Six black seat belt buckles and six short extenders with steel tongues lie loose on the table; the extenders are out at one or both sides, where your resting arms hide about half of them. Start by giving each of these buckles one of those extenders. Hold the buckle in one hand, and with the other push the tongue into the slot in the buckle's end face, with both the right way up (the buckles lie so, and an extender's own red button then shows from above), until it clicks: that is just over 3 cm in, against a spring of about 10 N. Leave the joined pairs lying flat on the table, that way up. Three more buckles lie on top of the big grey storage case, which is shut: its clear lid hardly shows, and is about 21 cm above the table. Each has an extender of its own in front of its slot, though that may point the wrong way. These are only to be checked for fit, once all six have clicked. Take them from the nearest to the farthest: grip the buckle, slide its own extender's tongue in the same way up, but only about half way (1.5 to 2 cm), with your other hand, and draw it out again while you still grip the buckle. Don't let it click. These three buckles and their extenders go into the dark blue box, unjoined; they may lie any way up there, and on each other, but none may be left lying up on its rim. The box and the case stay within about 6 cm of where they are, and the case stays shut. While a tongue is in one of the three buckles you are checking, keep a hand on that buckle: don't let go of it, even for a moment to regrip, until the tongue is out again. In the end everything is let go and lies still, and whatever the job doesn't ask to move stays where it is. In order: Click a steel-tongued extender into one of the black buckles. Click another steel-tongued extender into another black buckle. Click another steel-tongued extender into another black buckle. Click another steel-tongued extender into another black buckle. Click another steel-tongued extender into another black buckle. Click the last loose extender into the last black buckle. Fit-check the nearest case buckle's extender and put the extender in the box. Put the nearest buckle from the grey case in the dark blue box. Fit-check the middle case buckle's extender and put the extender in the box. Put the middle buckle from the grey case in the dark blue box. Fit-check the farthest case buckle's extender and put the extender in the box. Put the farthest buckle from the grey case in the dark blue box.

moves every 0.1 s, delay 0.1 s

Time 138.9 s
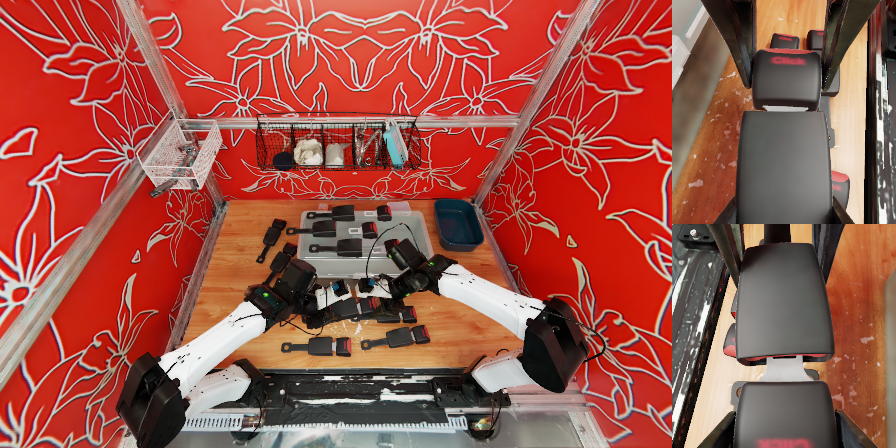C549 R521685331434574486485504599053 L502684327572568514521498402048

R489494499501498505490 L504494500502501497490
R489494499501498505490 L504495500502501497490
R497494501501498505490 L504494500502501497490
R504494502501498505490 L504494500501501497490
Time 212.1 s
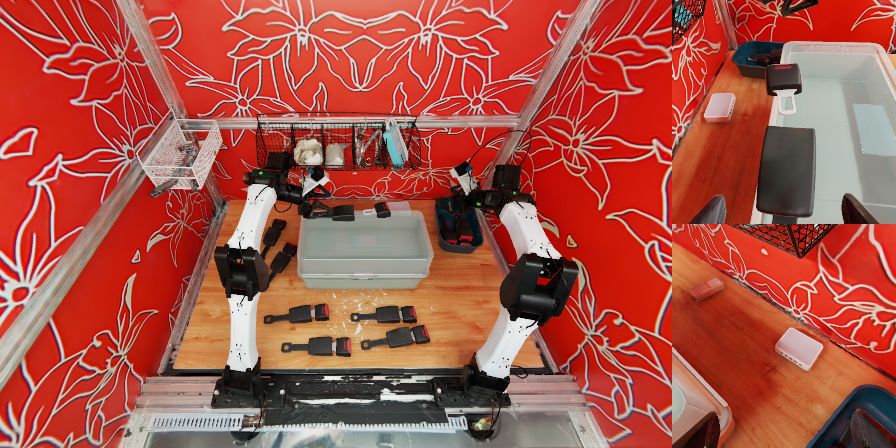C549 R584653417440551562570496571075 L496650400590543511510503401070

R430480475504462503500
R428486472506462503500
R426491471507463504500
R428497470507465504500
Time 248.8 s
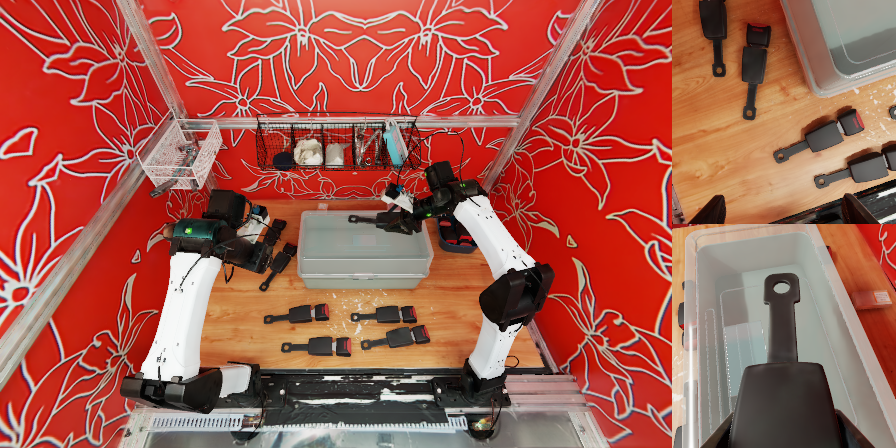C549 R540651382428566520527501596050 L451646347513591539594501467070

R570473522512534505490
R567470532516535505490
R566473536517535505490
R564478539517535504490
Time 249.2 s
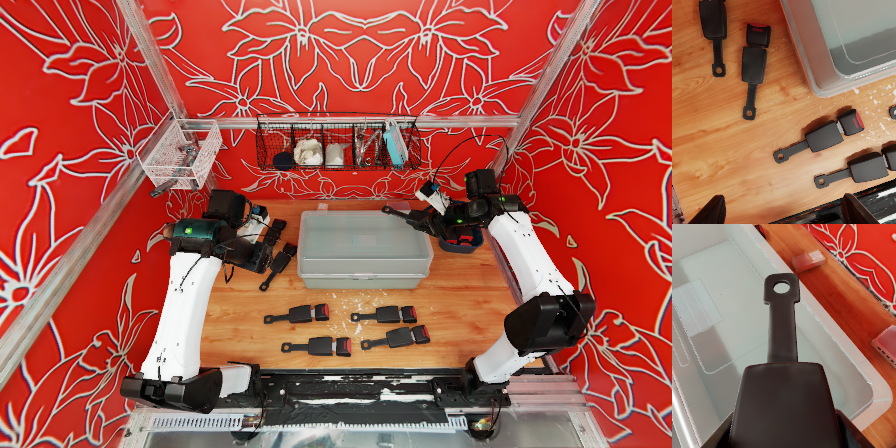C549 R564649385441566547561497579050 L451646347513591539594501467070

R564481541517535503490
R562485542516534503490
R560486544516533503490
R556500548513532502490
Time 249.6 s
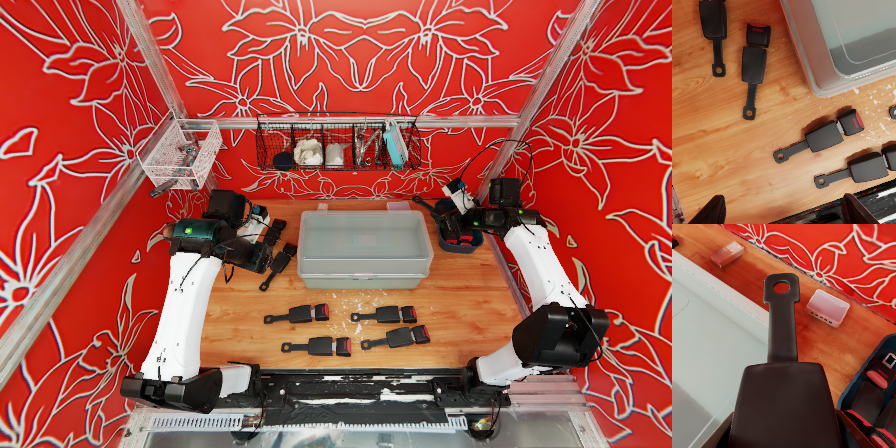C549 R584653392462564567585495553050 L451646347513591539594501467070

R553514552510531502490
R548524554509529502490
R545534555507528503490
R541540554506527503490
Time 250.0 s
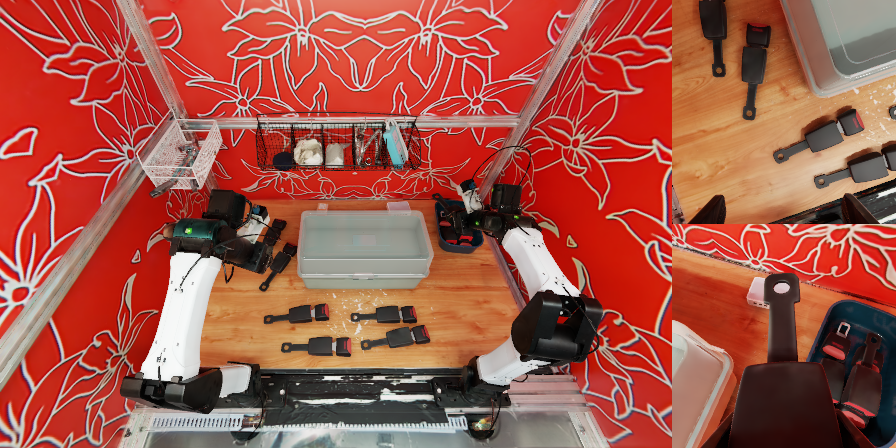C549 R598666401483567572597497526050 L451646347513591539594501467070

R537539554507526503490
R534535557509525503490
R533534558510525502490
R527531552511520501490
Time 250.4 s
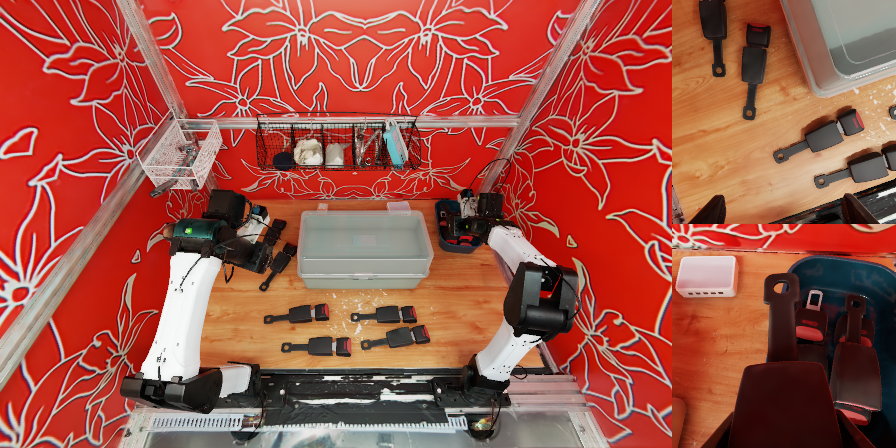C549 R607687411499573569600500501050 L451646347513591539594501467070

R522526548511515501490
R514507543514509500490
R509493540516505499490
R506480536517503498490
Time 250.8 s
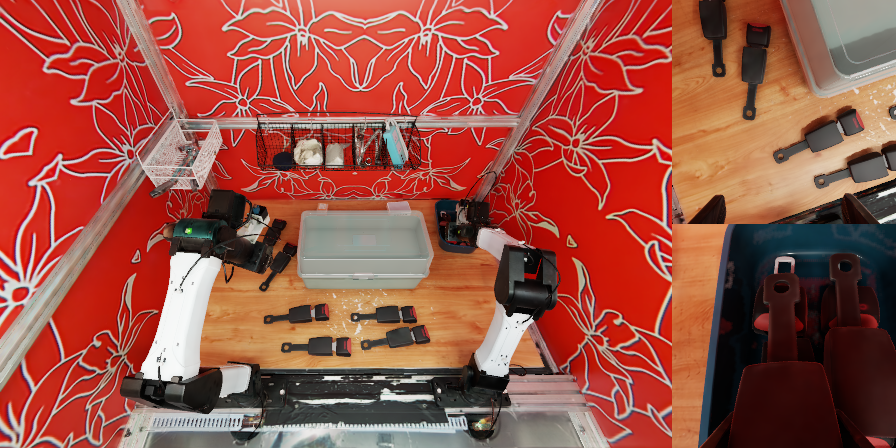C549 R611702415506576565599501489050 L451646347513591539594501467070

R504475533517501498490
R503476530515501498490
R502479528513500499490
R502480527513500499490
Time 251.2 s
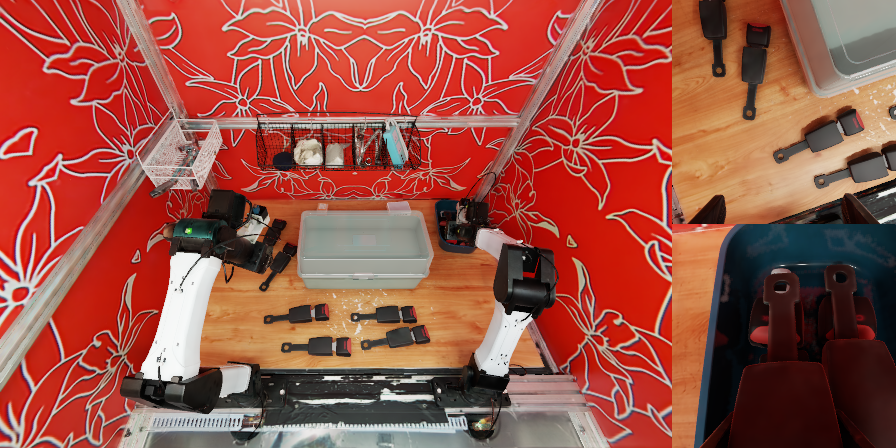C549 R612700417507573567599501488050 L451646347513591539594501467070

R502480526513500499490
R502489523512500499490
R501500518510500499490
R501504513507500499490
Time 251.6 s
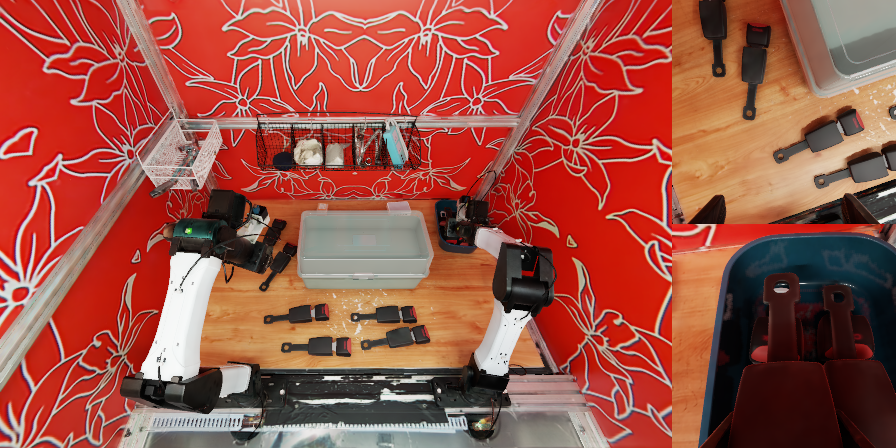C549 R612699421508569572599501488050 L451646347513591539594501467070

R501505509505500499490
R501502506504500499514
R501500505504500499512
R501499504504500500511
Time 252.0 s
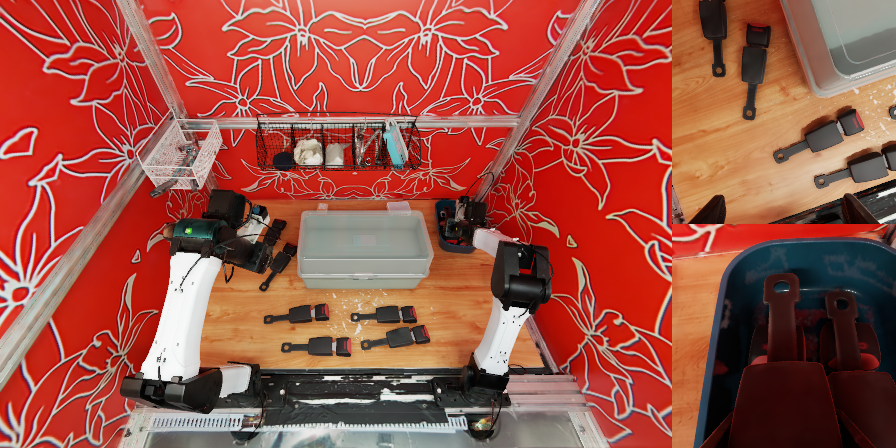C549 R612699424508566574599501488061 L451646347513591539594501467070

R500503500
R500507498
R500508496
R499509496
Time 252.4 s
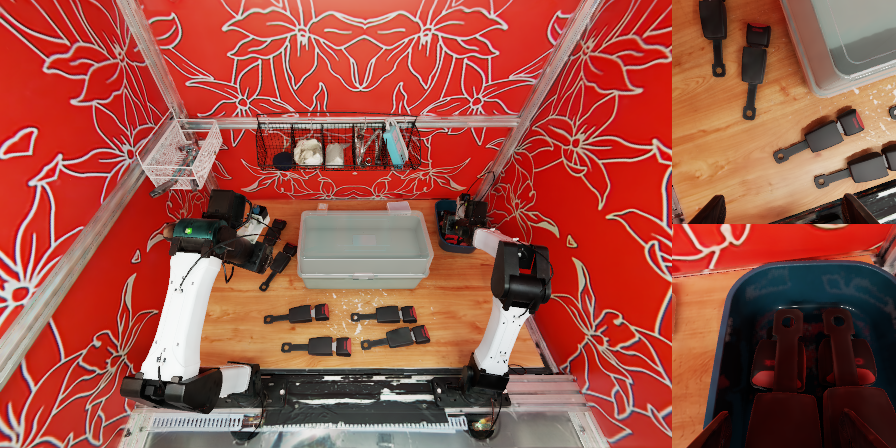C549 R613698425509564576599501488061 L451646347513591539594501467070

R499510495
R500485499502500499500
R501458504506500499500
R495451488502497499500
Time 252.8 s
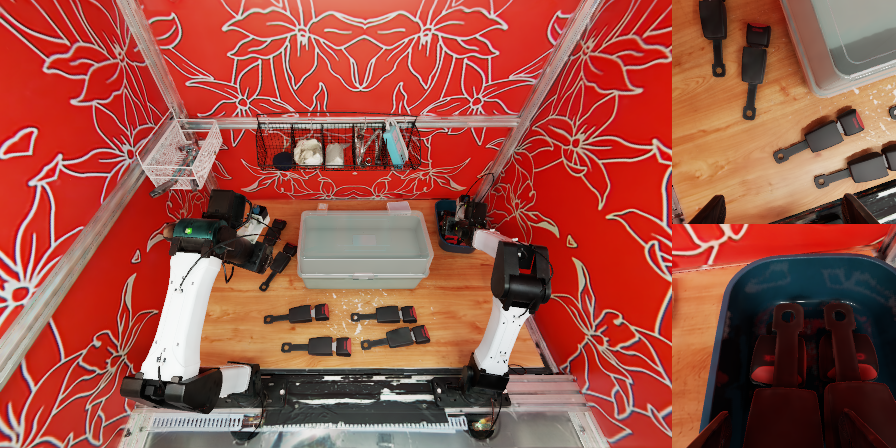C549 R613699424508565576599501488061 L451646347513591539594501467070

R489446472499495499500
R483443454496491498509
R477451442492488498509
R472463434488486498505
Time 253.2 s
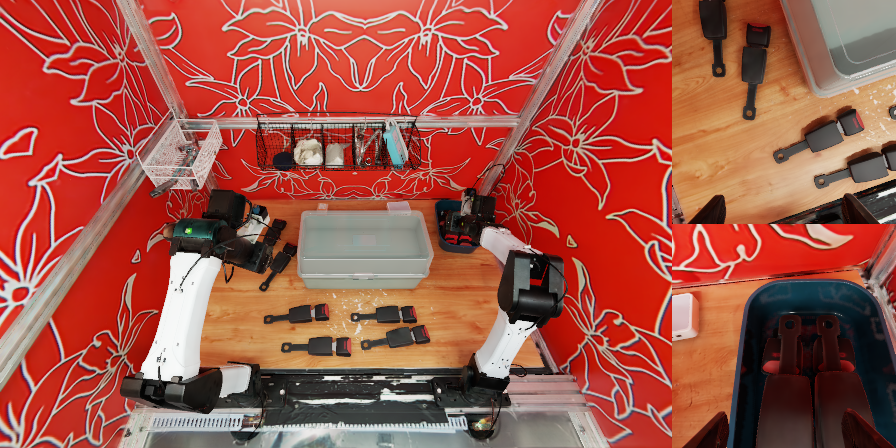C549 R610681415507564577600500492069 L451646347513591539594501467070

R470470431486485498500
R470468431486485498500
R470461432487485498500
R470462431487485498500
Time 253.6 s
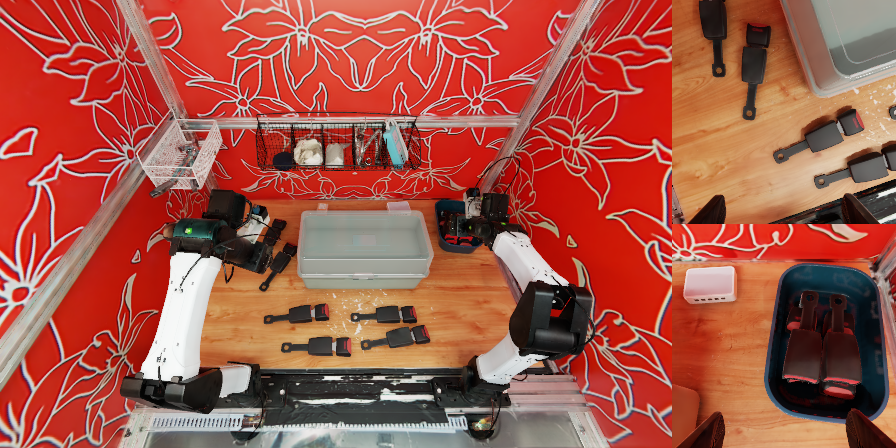C549 R602669397499571571600497504070 L451646347513591539594501467070

R470462430486486498500
R471463428486486498500
R471466425485486498500
R472471425483486499500
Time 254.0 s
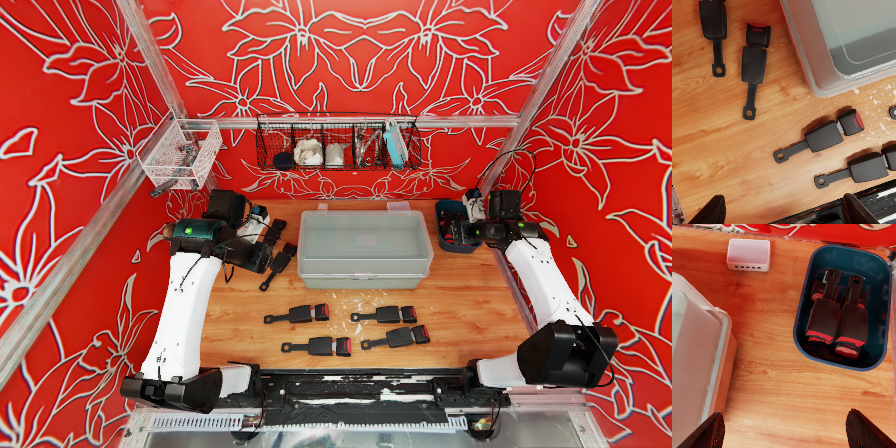C549 R594656380493577564599495516070 L451646347513591539594501467070

R472476426481487499500
R474479429480487499500
R475481430480488499500
R483489439482491499500
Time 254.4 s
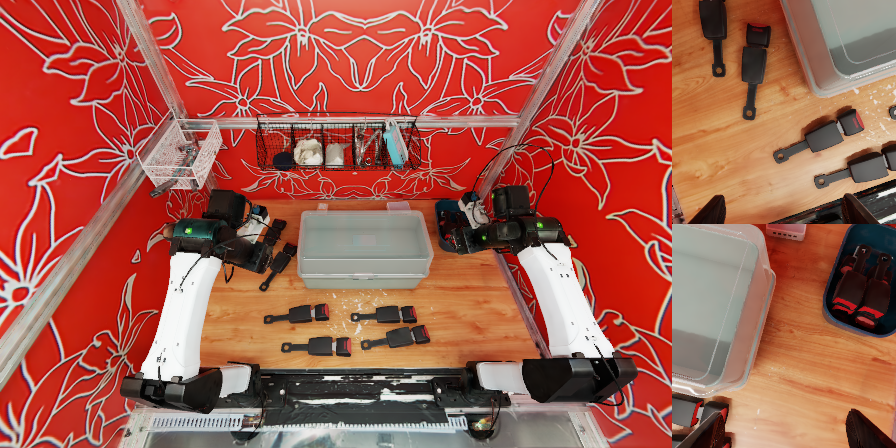C549 R586648365488584554596497527070 L451646347513591539594501467070

R488497447484493499500
R495503461487496500500
R498502473492497500500
R499497482496498500500
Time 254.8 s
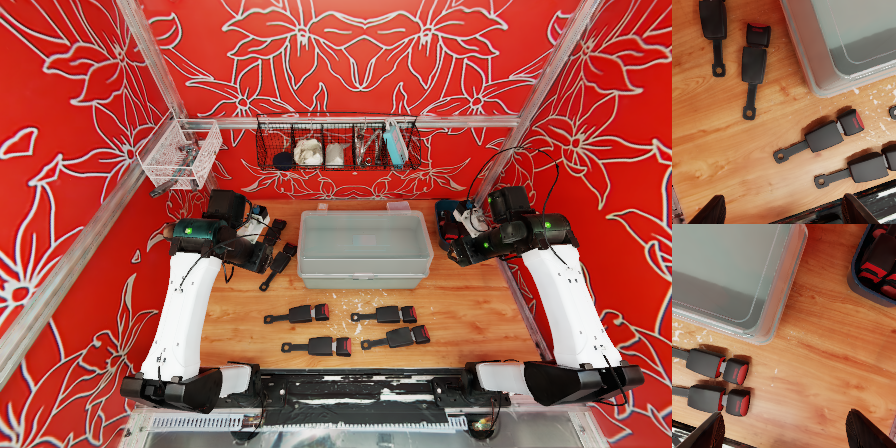C549 R582647354486590540595500533070 L451646347513591539594501467070

R499495486
R499495488
R499494489
R499494490
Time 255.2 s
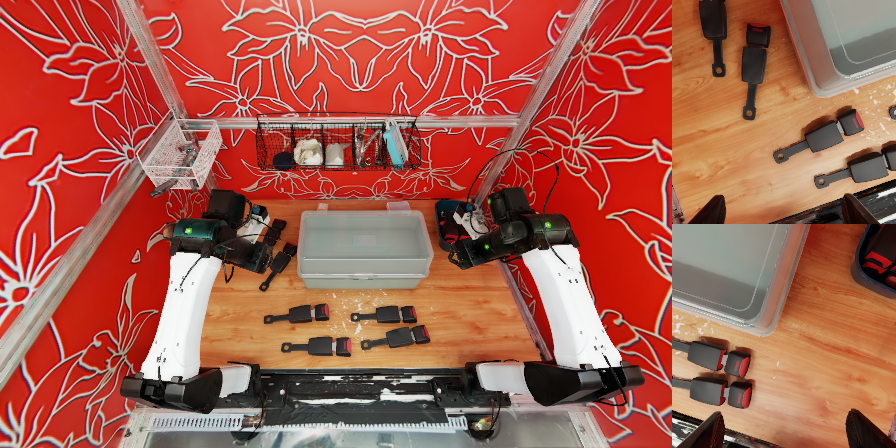C549 R582648352486591539595500533070 L451646347513591539594501467070

R499496493
R498498496
hold
hold
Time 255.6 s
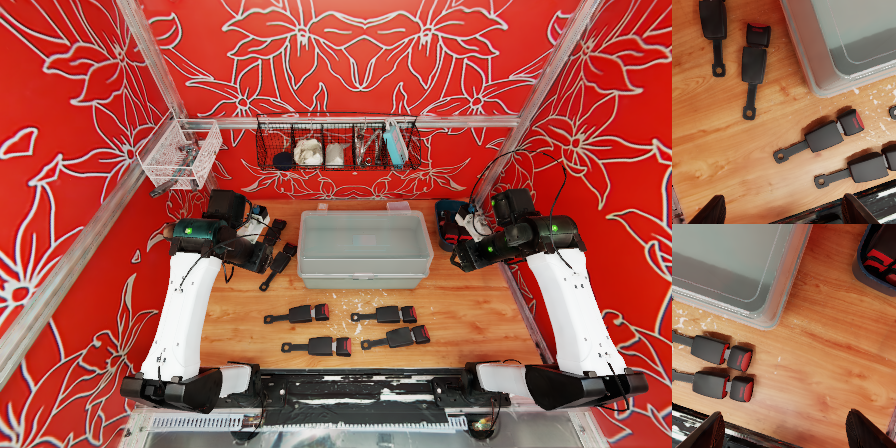C549 R582646350486591539594500534070 L451646347513591539594501467070

R500501502
R500501502
R500501502
R500501502
R500501502
R500501502
R500501502
R500501502
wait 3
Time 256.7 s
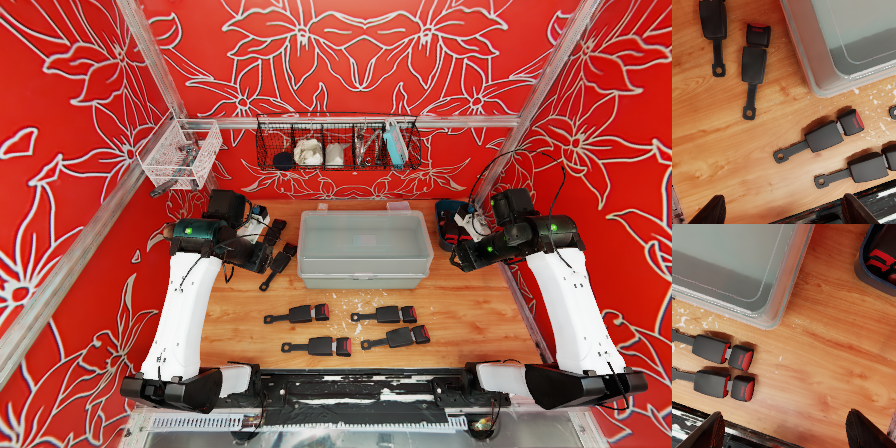C549 R582646350485591538594501534070 L451646347513591539594501467070

hold
hold
hold
hold
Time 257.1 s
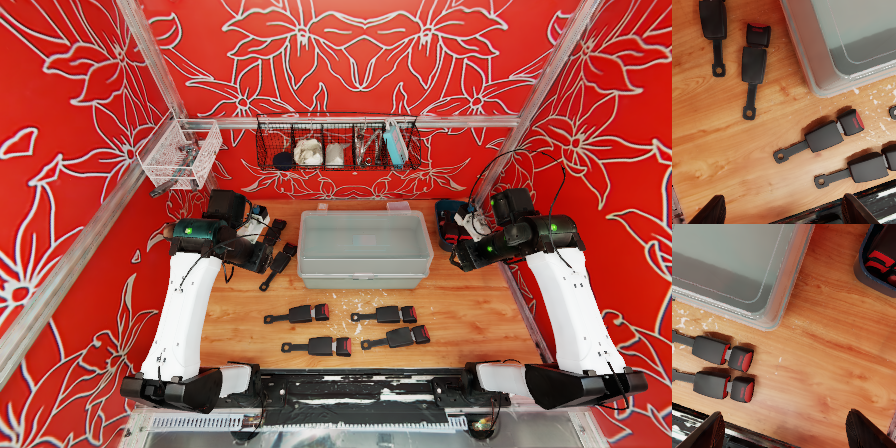C549 R582646350485591539594501534070 L451646347513591539594501467070

hold
hold
hold
hold
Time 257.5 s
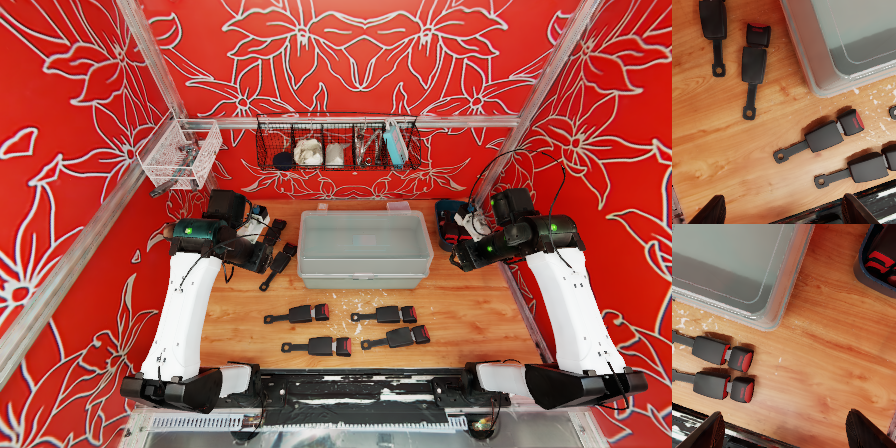C549 R582646350485591539594501534070 L451646347513591539594501467070

hold
hold
hold
hold
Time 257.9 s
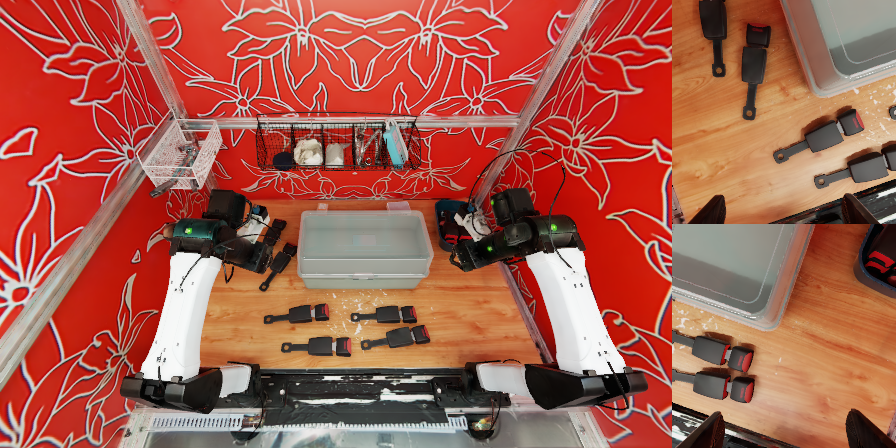C549 R582646350485591539594501534070 L451646347513591539594501467070

done
